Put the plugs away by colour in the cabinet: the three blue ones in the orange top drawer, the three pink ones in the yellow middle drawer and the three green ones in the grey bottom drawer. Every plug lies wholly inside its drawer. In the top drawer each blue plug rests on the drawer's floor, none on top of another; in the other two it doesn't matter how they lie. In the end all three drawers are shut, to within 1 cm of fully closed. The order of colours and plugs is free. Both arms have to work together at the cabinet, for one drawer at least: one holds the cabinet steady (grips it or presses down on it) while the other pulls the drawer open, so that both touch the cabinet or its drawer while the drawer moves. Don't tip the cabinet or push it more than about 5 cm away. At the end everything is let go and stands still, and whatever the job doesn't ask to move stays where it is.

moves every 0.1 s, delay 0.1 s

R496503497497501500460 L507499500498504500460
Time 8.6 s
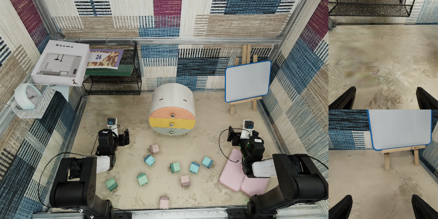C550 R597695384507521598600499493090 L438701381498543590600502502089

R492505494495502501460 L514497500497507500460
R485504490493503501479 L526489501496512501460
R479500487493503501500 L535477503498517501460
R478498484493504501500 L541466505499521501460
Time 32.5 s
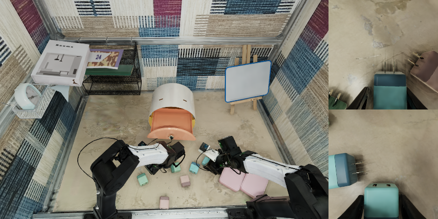C550 R554721345458585530558501581041 L481719344456584532565504576041

R500499500500499500492 L500500499500500500491
R500499500500500500492 L500500499500500500491
R500499500500500500492 L500500499500500500491
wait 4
R501496498499499500490 L496492497500498501490
R502492496498499499490 L493484494501497502490
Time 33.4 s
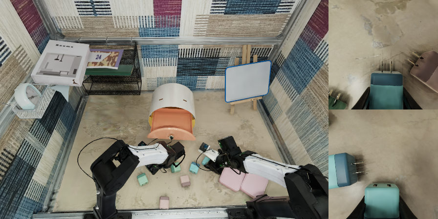C550 R554721345458586530558501581041 L481719344456584532565504576041

R504485497499498500490 L485478490502496504490
R505479499501498502490 L478473488505495505490
R504475500503496504490 L470470487508494506490
R503475500504495505490 L462470486510494508490
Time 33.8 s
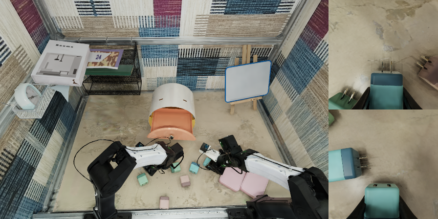C550 R556719343459587527557502582041 L477716341452582531562507578041

R501480499503495504490 L467475490509494507490
R502484497502494504490 L466477490510495508490
R504486497502494504490 L464478490511495508490
R506485497503494504490 L458478487511494509490
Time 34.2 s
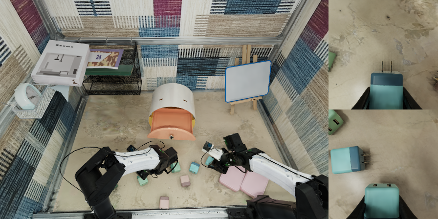C550 R558715342456586526555503584041 L467711336445576534558506581041

R506485497504494504490 L457476487512495510490
R505485497504493504490 L457476487512496510490
R506486497504493505490 L456477486512497511490
R503488498504494504490 L467481491510497508490
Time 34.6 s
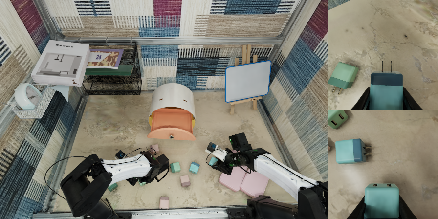C550 R561713341454586524552503585041 L454707330437568538554504584041

R503487498505494505490 L467480492510499509490
R504486497505493505490 L465480491510500510490
R505487498504494505490 L464480489509500510490
R505487498504494505490 L469476492507501510490
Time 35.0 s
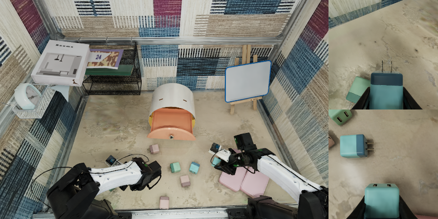C550 R564711340452584524549503587041 L444704326432560542554502584041

R503485498504494505490 L474473496505503510490
R502483501503494504490 L485467502503505508490
R500482503502494503490 L494462507501507506490
R497483505502494502490 L505456512497510506490
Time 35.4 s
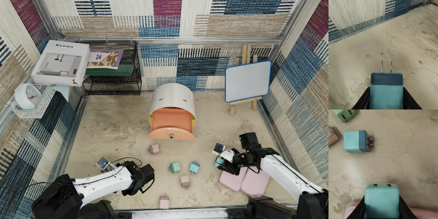C550 R567709339450584523546504589041 L438698324430554547555500583041

R494487504500495502490 L513451517495512505490
R494490502499496502490 L513454516493512505490
R493490502499496501490 L515456515491512504490
R493489503500496501490 L517458515489513502490
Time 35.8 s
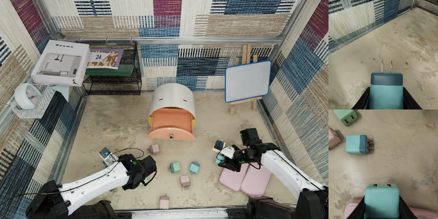C550 R567706341450584521544504590041 L442686329434555552563503577041

R492489504500495500490 L520459515488513500490
R493489504500495500490 L521462515488514499490
R493489503500495500490 L522464515489514498490
R494489502500495499490 L522464516490515497490
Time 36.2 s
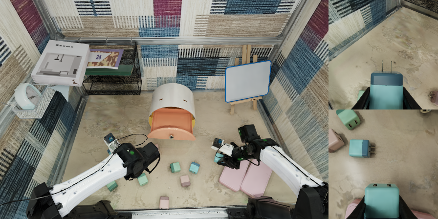C550 R565703342449584518540504591041 L449674335442560555572507569041

R495491501500496499490 L516473512492511498490
R495490501500495499490 L518475513493513496490
R496489501500494499490 L521474516493514494490
R496488501500493499490 L524470520494515492490
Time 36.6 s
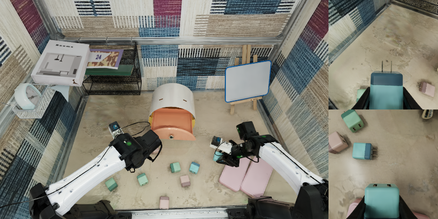C550 R563701343449585515537505593041 L454666339450565557580510559041

R495486502500493498490 L529468526495517489490
R494486501499492498490 L532471529495520488490
R495488501499493498490 L530477526496519488490
R494487501499493497490 L534480529495520487490
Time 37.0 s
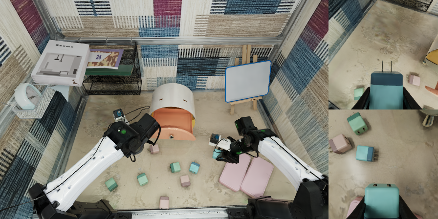C550 R561696344450586512531505595041 L460658346462573557588508548041

R494486501499493497490 L538482532494521486490
R494489500499494497490 L533484528496517487490
R494488501500494498490 L537488525495517487490
R494488499499493498490 L541490522492517487490
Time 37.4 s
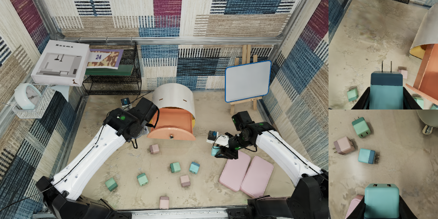C550 R559692346451587508525505597041 L468656355479582553595504532041

R493486501499492498490 L549490523490517487490
R493486502500493498490 L552493519489517488490
R494490500500494498490 L544495510491514490490
R495492499499495498490 L543496507492514491490
